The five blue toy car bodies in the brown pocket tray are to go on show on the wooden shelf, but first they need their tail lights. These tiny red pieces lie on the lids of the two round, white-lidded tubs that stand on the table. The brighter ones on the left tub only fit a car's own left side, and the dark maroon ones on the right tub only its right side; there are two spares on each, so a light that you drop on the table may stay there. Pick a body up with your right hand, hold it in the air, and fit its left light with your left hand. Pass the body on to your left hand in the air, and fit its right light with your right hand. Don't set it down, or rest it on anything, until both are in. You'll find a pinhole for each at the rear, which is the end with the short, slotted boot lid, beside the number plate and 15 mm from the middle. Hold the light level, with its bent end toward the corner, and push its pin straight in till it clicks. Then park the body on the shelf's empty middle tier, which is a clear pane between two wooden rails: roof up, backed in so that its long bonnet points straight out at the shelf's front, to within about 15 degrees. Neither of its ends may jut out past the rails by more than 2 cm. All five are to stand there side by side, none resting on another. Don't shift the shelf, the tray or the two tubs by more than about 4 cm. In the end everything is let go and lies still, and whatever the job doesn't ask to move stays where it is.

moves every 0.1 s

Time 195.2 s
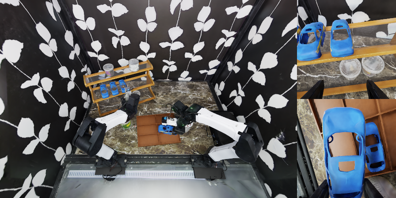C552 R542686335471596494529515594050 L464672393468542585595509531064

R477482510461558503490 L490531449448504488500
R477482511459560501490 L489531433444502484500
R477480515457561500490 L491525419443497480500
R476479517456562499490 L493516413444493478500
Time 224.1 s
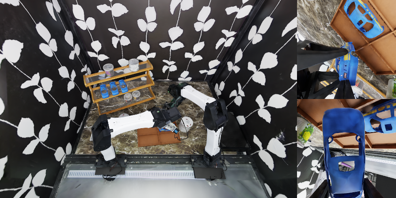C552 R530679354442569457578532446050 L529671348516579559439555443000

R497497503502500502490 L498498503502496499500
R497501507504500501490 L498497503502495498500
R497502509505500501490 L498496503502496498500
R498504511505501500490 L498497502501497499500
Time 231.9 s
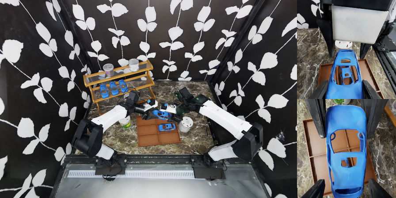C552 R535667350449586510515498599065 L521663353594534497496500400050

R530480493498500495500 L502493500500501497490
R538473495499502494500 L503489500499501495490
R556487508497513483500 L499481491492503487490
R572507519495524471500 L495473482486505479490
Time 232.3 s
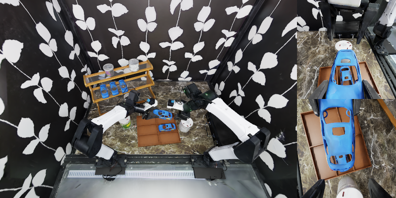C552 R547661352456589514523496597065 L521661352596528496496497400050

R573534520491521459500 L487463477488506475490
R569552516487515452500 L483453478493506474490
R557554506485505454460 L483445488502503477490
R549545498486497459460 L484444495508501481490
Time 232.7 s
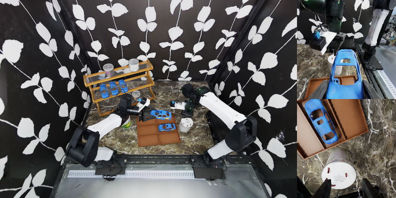C552 R563676358495600506534496594037 L516651347600505493494490401050

R535531494491495472471 L489459499508500488490
R524525491492495481491 L492476500506499493490
R516518490494496487500 L496491500502499497490
R511514493495497491500 L498499501
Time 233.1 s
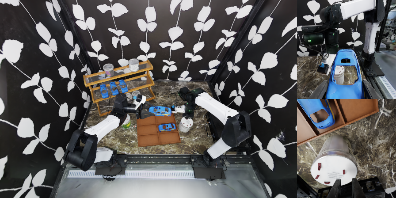C552 R569683357511599501531495595018 L514642346600497493492497400050

R508510495496497493500 L499501502
R506508497496498494500 L499502503
R505506497497498495500 L499502503
R505506497497498495500 L499502503
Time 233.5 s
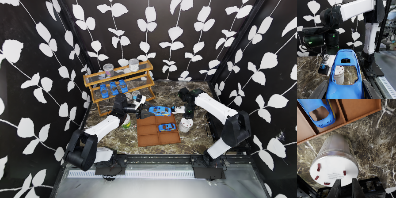C552 R569684357512599501531496595018 L513642346600497493493497400050

R505505497497498495500 L499502503
R506505497497498495500 L500501502
R505505496497498495500
R504503496497499496500
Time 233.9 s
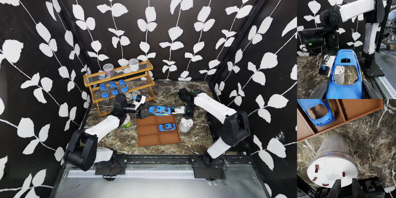C552 R569685357514599500530496595018 L513642347600497493493497400050

R503501496498499498500
R502500496
R501500498
R501499498
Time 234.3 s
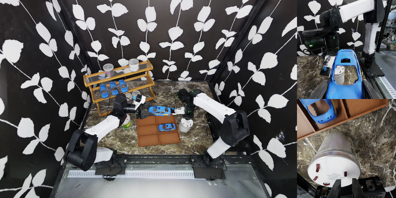C552 R570686356516599499529497596018 L513642347600497493493497400050

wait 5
R500502500499501499500
R501505500498501498500
R501508500496501498500
R501512500495501497500
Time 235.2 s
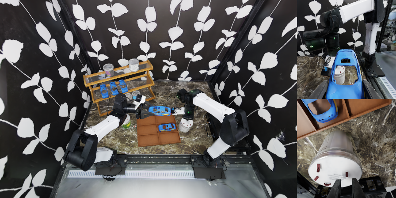C552 R570687356517599496529499596018 L513642347600497494494497400050

R500512500496501498500
R500509501497501498500
R500505501
R500504502
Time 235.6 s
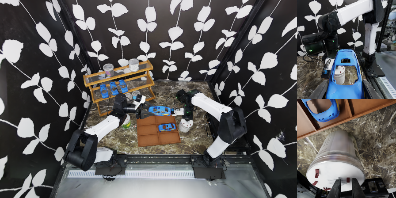C552 R570689355518598494529501596018 L513642347600497494494497400050

R500503502
R500503502
R500503502
R499502502
R499501502
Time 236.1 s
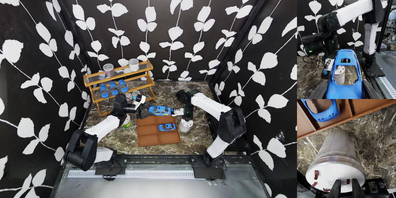C552 R570689355519598493529501596018 L513642347600497494494497400050

R499501502
R499501502
R499501502
R499501502
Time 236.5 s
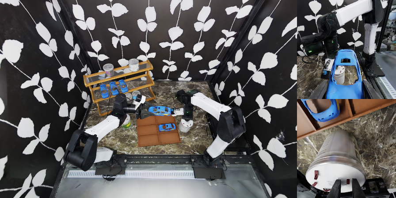C552 R570689355519598492529502596018 L513642347600497494494497400050

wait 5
R500500501
R500500500
R500500500500500500495
R500500500500500500495
R500500500500500500494
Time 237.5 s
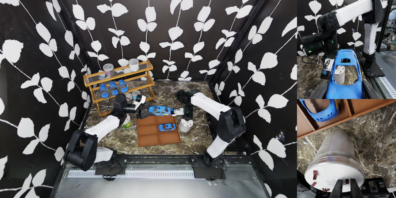C552 R571689356520598493529501596013 L513642347600497494494497400050

R500500499500500501495
R500500499500500501495
R500500499500500501495
R500500499500500501495
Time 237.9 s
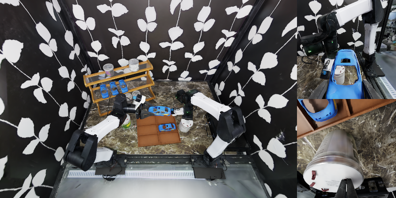C552 R571689356520598493529501596002 L513642347600497494494497400050

hold
R500500498
R500500498
R499500498
R499496498501500501507
R499492498502499502500
R501490496501500501500
R502487493500500501500
R488481500502497514500
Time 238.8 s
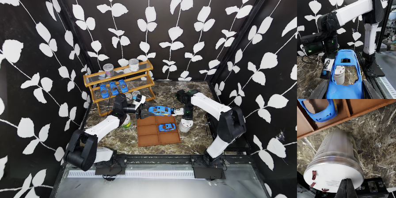C552 R570689356518598493529501596002 L513642347600497494494497400050

R474475506504494528500
R466467514512488546500
R464461522520485558500
R464454520529477560500
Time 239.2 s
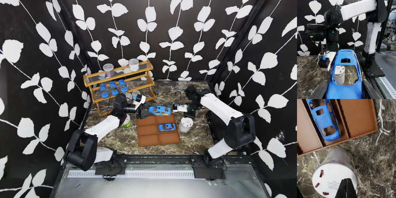C552 R565682358478598503524503597002 L513642347600497494494497400050

R461448518536470558500
R458442512544463551500
R459437508551460547500
R466431500557459541500
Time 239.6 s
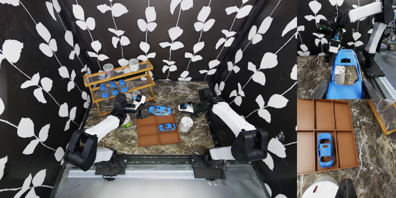C552 R558671359432571519501475597002 L513642347600497494494497400050

R472427495562461537500
R479423486567462533500
R485422479570463530500
R491426472571465525500
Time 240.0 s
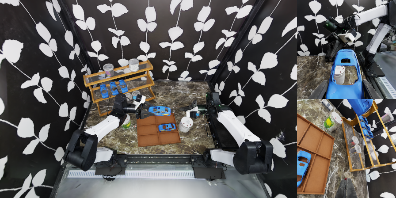C552 R555655354408532522489424565002 L513642347600497494494497400050

R495432467572468521500
R486451471556474514500
R476466477542479508500
R469478486526485503500
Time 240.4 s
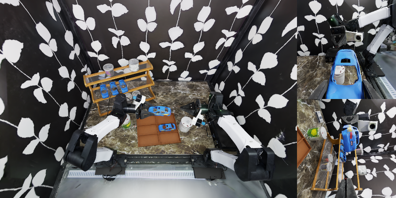C552 R551645346401510508492402518002 L513642347600497494494497400050

R466485492516489501500
R473490497508494501500
R479494502504498500500
R486495504
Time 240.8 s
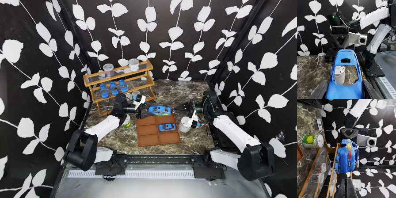C552 R542644344400509498491401509002 L513642347600497494494497400050

R491494504502501500500
R495495504
R497495504
R498495503
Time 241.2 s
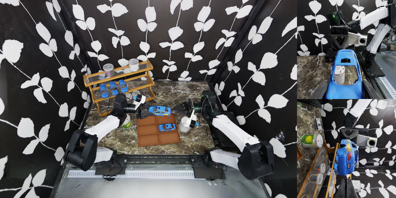C552 R541643344400509498491401508002 L513642347600497494494497400050

R498495502
R498495502
R498495502
R499495501
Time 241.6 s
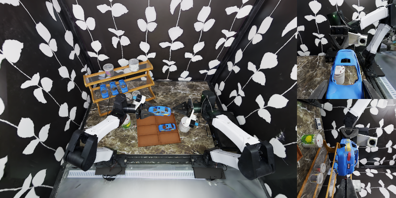C552 R541643344400509499491401509002 L513642347600497494494497400050

R500496501
R500496500
R500496500
R500496500
R500496500
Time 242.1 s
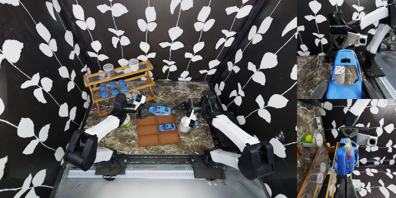C552 R541643345400509500491401508002 L513642347600497494494497400050

R500496500
R500497499
hold
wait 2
R497500499
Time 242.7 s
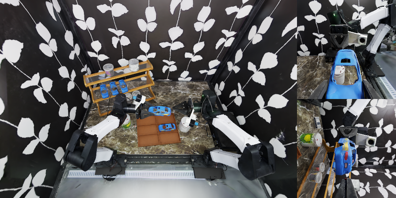C552 R541642345400509500491401507002 L513642347600497494494497400050

R494500500
R495500500
R497501502
R499502502
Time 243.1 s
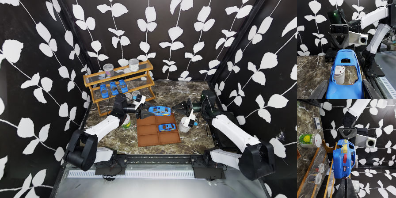C552 R539642344400509499491401508002 L513642347600497494494497400050

R499502502
R496501503
R493501504501501500500
R489501504
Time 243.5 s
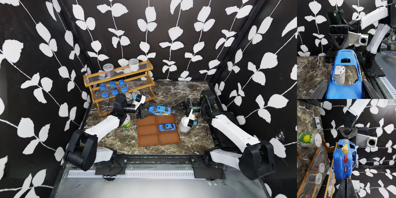C552 R538642345400509500491401508002 L513642347600497494494497400050

R488501503
R489502502
R491502500500499501500
R495502499
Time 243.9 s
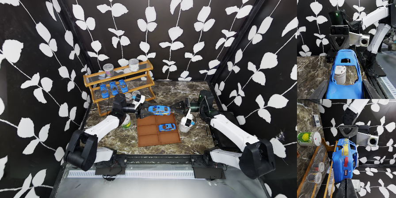C552 R536642346400509502491401508002 L512642348600497495495498400050

R498502497500497501500 L502501498
R498502497500497501500 L502502498
R498502497500497501500 L502502498
R498502497500497501500 L502502498
R498502497500497501500 L502502498
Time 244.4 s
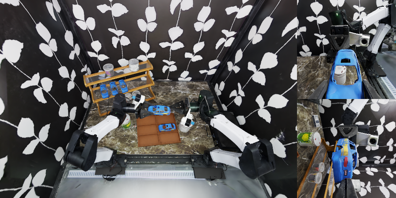C552 R536642346400509502491401509002 L512642348600497495495498400050

R498502497501497501500 L502502498
R498502497501497501500 L502502498
R498502496501497501500 L502502498
R498502496501497501500 L502501498
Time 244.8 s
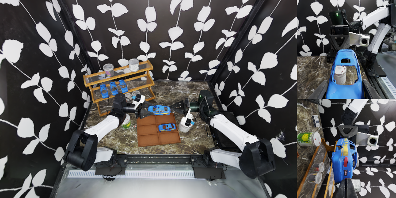C552 R536642346400509502491401509002 L512642348600497495495498400050

R498502496501497501500 L502502498
R498502496501497501500 L502501498
R498502496501497501500 L502501498
R498502496501497500500 L502501498
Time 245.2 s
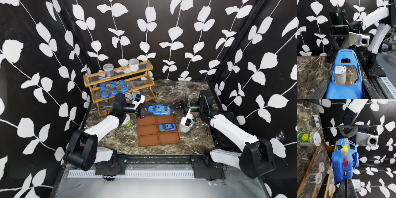C552 R536642346400509502491401509002 L512642348600497495495498400050

R498502496501497500500 L502501498
R499503496501497500522 L502501498
R499503496501497500522 L502501498
R501506496501497499513 L501499499
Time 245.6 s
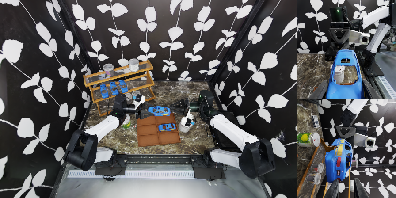C552 R536642346400508501492401508023 L513644347600498495495493400050

R503509497 L501495500504501499490
R509509497 L501495500504501499490
R514508497498497499500 L500494501504501498490
R514505498498498500500 L499493502504500498490
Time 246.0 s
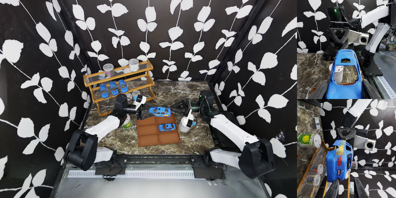C552 R538643344400508498491401506023 L514644347600499493493493400050

R511502498 L498492503504499498490
R508501499 L497492503504499498490
R506502499 L497494503503499499490
R505502500 L497495502
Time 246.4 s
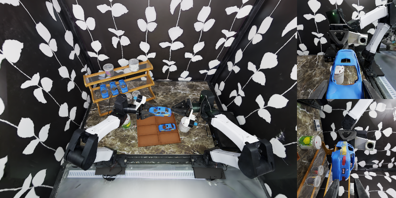C552 R539643344400508496492401506023 L514643347600497493493496400050

R505501501 L498496502
R505501502 L499498500
R505501502
R504501501
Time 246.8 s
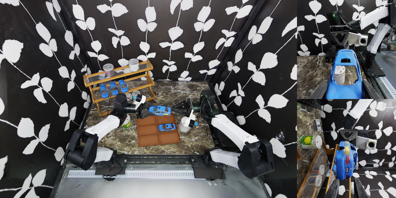C552 R540643344400508497492401508023 L513643347600497494494497400050

R502500500
hold
hold
hold
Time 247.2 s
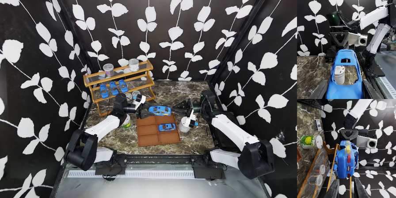C552 R540643344400508497491401508023 L513642347600497494494497400050

hold
hold
hold
hold
R502501498500499500500
